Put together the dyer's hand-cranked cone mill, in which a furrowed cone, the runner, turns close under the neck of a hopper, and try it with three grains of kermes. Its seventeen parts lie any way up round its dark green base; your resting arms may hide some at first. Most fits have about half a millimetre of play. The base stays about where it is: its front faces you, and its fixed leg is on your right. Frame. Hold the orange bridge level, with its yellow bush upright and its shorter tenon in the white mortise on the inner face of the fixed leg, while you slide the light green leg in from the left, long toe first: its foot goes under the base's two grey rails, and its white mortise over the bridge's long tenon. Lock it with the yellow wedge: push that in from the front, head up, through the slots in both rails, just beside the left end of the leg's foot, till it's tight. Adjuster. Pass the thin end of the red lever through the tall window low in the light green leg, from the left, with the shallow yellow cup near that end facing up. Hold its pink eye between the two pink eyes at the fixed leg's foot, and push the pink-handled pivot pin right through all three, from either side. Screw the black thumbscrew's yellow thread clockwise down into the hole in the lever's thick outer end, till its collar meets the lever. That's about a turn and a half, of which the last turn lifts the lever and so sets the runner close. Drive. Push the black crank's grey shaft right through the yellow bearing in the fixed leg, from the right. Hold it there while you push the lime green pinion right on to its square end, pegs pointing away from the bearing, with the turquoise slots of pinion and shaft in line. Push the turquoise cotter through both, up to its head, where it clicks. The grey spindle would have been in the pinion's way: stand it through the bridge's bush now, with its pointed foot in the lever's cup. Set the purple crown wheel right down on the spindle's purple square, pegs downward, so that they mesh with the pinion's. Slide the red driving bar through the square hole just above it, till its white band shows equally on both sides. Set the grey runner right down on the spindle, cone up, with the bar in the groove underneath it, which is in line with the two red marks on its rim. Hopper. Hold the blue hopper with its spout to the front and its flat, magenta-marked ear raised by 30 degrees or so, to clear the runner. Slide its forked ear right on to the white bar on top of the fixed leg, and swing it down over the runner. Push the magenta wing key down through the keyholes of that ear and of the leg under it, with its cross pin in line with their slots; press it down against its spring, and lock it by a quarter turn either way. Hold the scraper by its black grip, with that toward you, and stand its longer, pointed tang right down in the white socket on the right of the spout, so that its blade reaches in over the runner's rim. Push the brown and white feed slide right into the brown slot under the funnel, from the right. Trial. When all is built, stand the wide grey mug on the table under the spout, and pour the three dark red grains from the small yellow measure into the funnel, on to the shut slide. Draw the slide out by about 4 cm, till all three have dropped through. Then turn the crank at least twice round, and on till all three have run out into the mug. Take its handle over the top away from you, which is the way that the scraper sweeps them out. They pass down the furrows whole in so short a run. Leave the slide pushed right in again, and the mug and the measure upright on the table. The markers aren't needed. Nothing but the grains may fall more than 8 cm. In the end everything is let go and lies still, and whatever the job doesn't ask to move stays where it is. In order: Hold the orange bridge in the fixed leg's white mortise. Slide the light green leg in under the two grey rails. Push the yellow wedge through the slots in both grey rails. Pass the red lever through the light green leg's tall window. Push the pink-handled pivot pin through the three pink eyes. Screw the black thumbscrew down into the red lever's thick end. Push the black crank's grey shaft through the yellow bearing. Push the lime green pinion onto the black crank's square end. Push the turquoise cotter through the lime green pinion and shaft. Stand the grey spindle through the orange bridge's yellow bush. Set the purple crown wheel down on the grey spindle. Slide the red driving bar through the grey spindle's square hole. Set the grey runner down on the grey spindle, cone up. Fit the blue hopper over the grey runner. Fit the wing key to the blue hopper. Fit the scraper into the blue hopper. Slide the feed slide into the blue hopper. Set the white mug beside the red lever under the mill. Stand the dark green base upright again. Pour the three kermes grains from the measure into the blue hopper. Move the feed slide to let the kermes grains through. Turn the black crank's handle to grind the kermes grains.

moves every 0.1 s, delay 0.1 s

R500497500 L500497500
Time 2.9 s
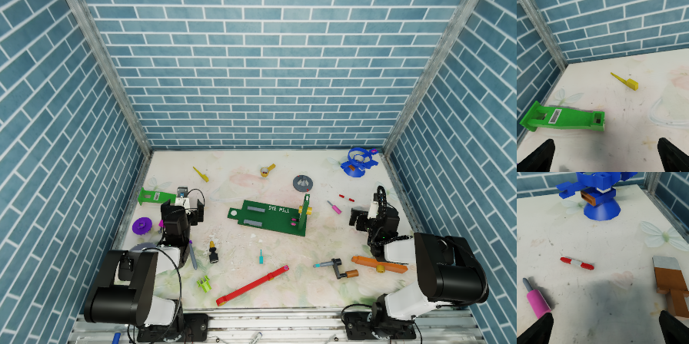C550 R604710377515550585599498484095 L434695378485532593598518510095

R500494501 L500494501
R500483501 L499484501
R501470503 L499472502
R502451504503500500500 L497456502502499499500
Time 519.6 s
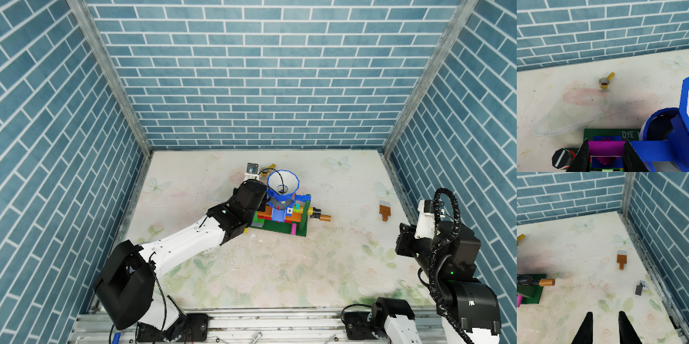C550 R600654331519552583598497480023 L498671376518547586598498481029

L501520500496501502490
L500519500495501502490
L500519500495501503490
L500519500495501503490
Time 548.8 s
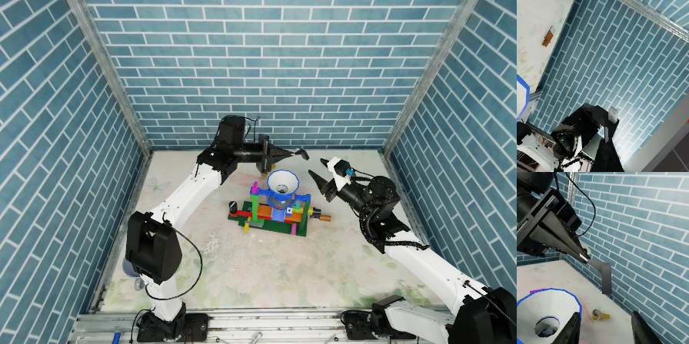C550 R541638373435494575573468560046 L525634379597517515507415552001

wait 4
R499499501
R498499503
R495499508
R492499511502499500500
R490498514
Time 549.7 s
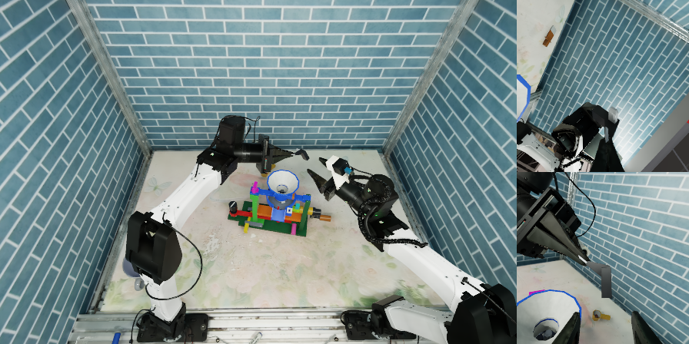C550 R540638375434494575573468561046 L525634379597518515507415552002

R489496514
R490493512503500501500
R491491510504501501500
R495492507503501501500
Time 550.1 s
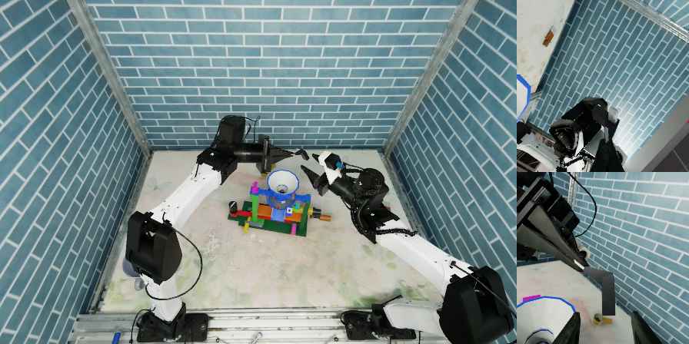C550 R536639379433495574572469562046 L525634379597518515507415552002

R497494505503501501500
R500496503
R501496502
R501496501
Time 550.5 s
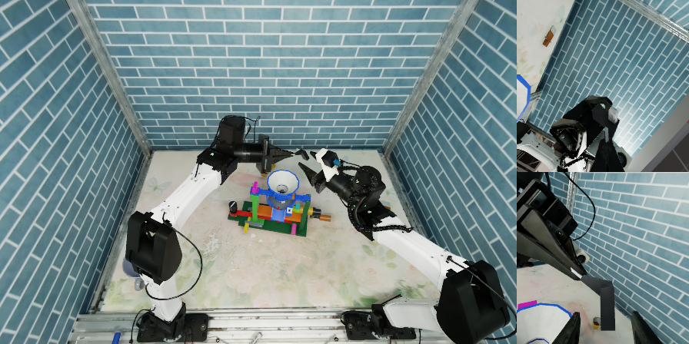C550 R534638381434494575572468562046 L525634379597518515507415552002

R501496501
R501497501
R501497501
hold
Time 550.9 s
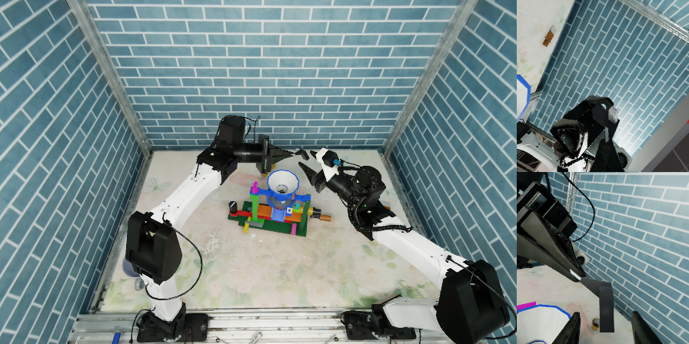C550 R534638381434493575572468561046 L525634379597518515507415552002

hold
hold
hold
R500501500500500499460
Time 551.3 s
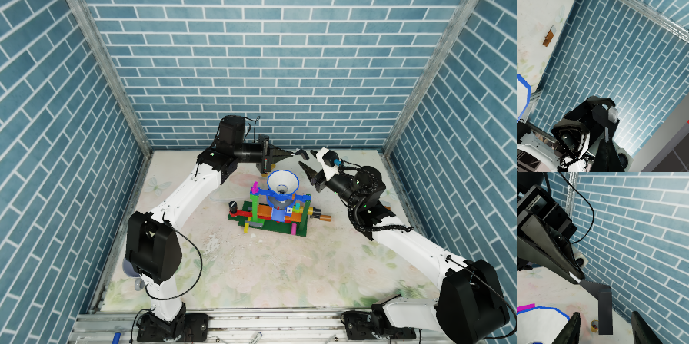C550 R534637381434492575572468561046 L525634379597518515507415552002

R500501500500500499460
R500501500500500499474
R500501500500500500490
R501501500500500500490
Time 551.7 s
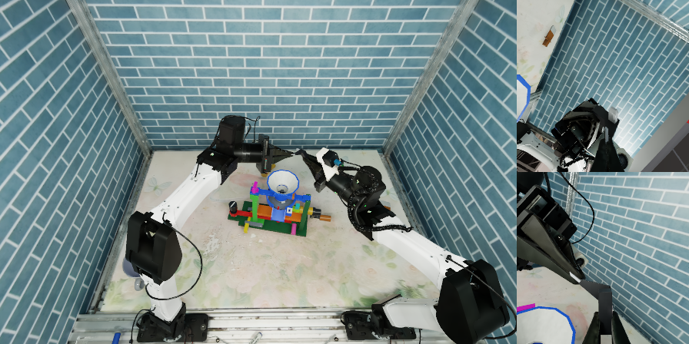C550 R534637381434492574572468561010 L525634379597518515507415552002

R500501500500500500490
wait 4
L500500500500500500529
L500500500500500500529
L500500500500500500521
hold
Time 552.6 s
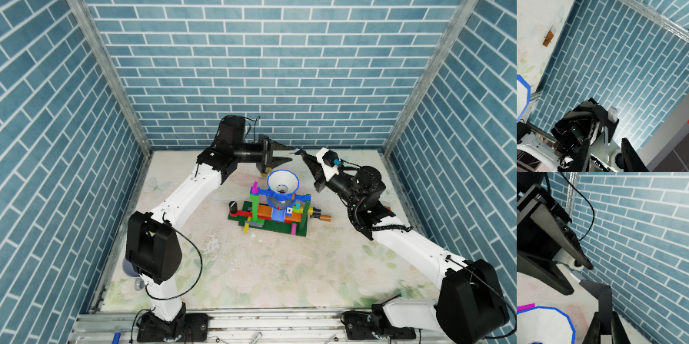C550 R534637381434492574572468561010 L525634379597517515507415552029

L496499499
L492498499
L486497497
L484497495
L484496493
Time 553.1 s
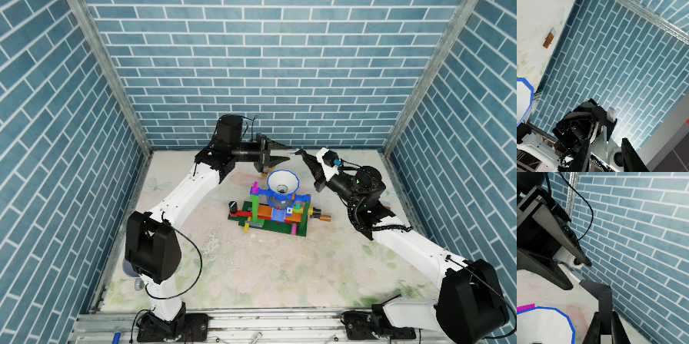C550 R534637381434492574572468561010 L523634380597517516507415552029

L486495490
L487494487
L490495487
L490496487
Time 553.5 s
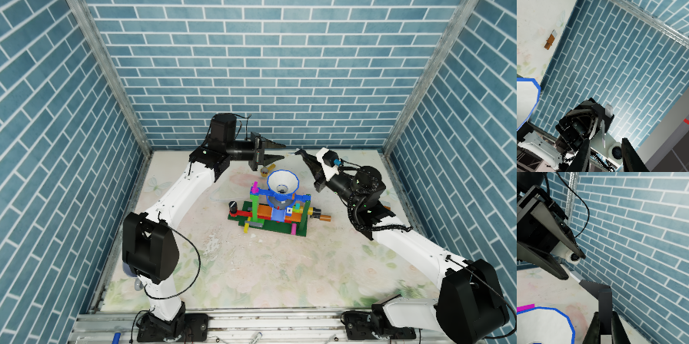C550 R534637381434492574572467561010 L520633381597517516507415552029

L490497488
L489498489
L491497489
L494497489
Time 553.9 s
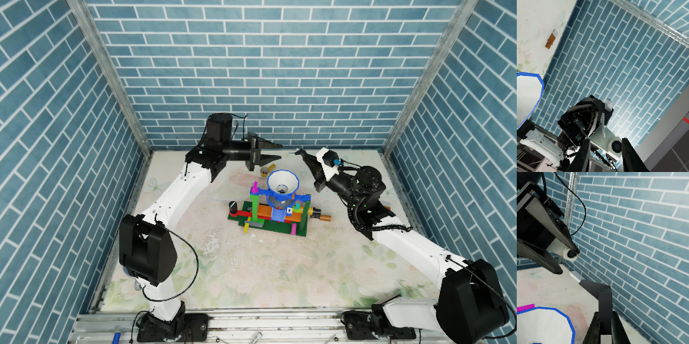C550 R534637381434492574572467561010 L517633380597517516507415552029

L497498489
L497499490
L497499490
L498498492
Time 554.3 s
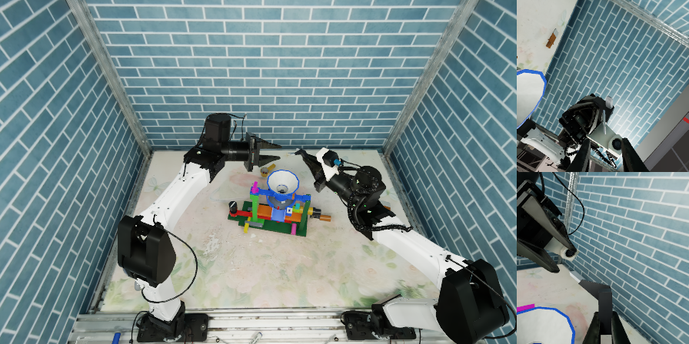C550 R534637381434492574572467561010 L516633379597517515507415552029

L499497495
hold
L501502500
L501503500
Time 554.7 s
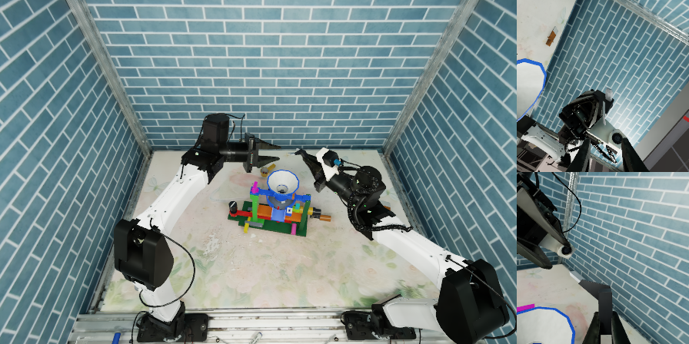C550 R534637381434492574572467561010 L516631377597517515507415552029

L501502500
hold
hold
hold
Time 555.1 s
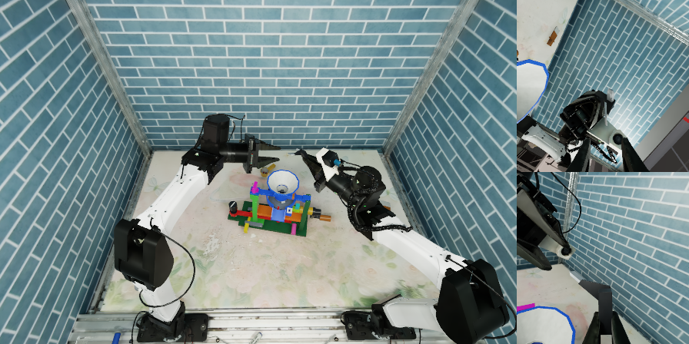C550 R534637381434492574572468561010 L516632377597517515507415552029

R501502494496500500490 L495499502502497501500
R502505488492500501490 L490498504504495502500
R504512473481501503490 L476495503512490506500
R505517460472502505490 L461491503519485510500
R510525446463504506490 L445490499526480516500
R516536439457506506490 L436491497530478520500
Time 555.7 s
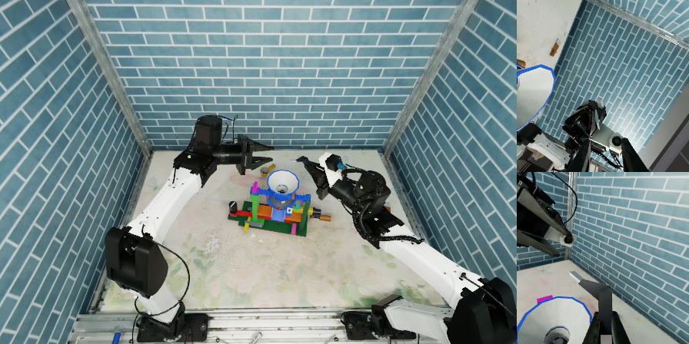C550 R535638372434499575573478564010 L509631376595520525508410544029

R519551440451510504490 L431498493531477526500
R520562443447512502490 L429506492530477530500
R515568452445516499490 L428513488527477534500
R513566458444519497490 L428518484525478537500
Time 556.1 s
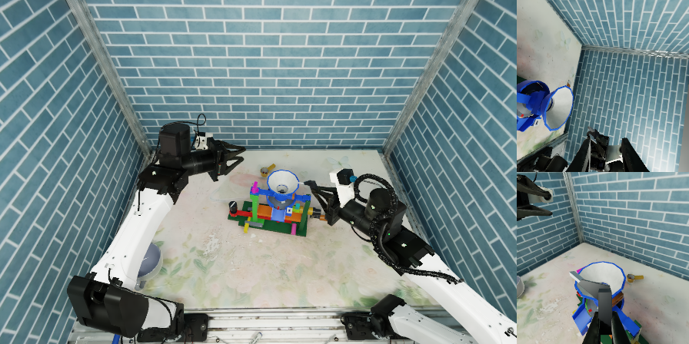C550 R539646354437524574577507563010 L488627371582526551521404517029

R511553461448525493490 L428522479522479540500
R513542463452529490490 L428524475520480543500
R515531468459534484490 L429528471516481545500
R519524472464538479490 L430531468513482547500
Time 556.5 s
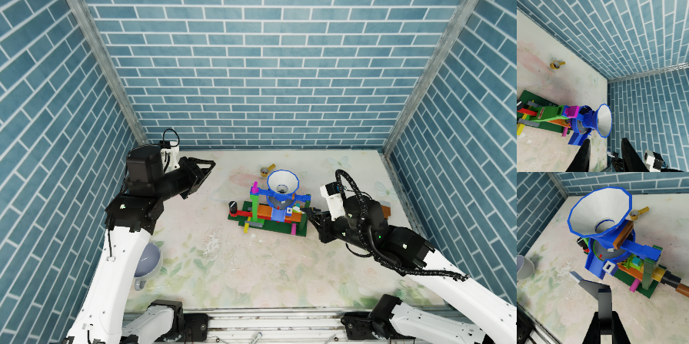C550 R537661342452561562587528540010 L467631361558535574551414501029

R512512485473540475490 L432536465508483548500
R506503495480540472490 L434539463504484549500
R496500510488535474490 L437541460499485550500
R491500519494529476490 L440541457496486550500
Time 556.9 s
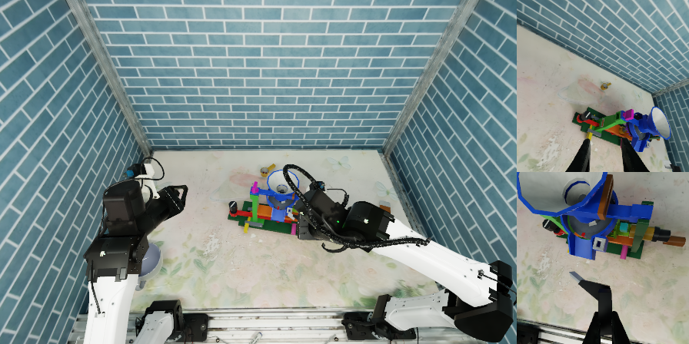C550 R532664338480583553598518508010 L450638350531542585579439502029

R497502523497521482490 L447537458493487546500
R501502524499514486490 L452535462491488542500
R510501516500508490490 L463527473490491532500
R513499511500505492490 L471520481492493523500
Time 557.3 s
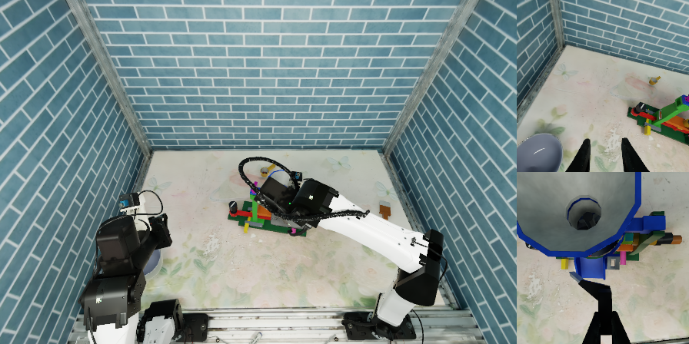C550 R522665347504587550599504486010 L435650334497549587597481514029

R516498505500504493490 L481510491494495515500
R514498502500503493490 L488506497496497509500
R513499500499502493490 L492502501498498505500
R513499500499502493490 L493501502499498504500
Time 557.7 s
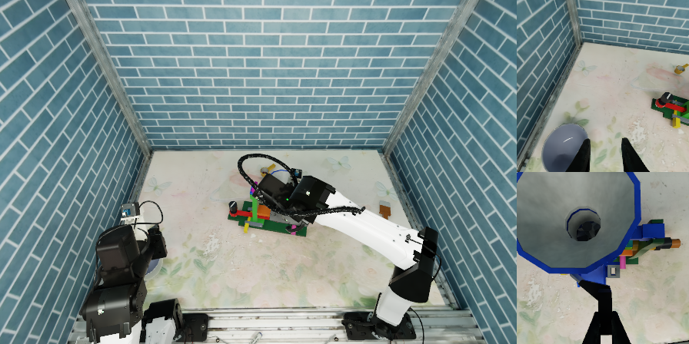C550 R522665349505586551599504484010 L430654330488552584598495517029

R513499500499502493490 L494500502499498503500
R513499500499502493490 L494499502499497502500
R513499499499502494490 L495499502499497501500
R511500498499501495490 L496499503
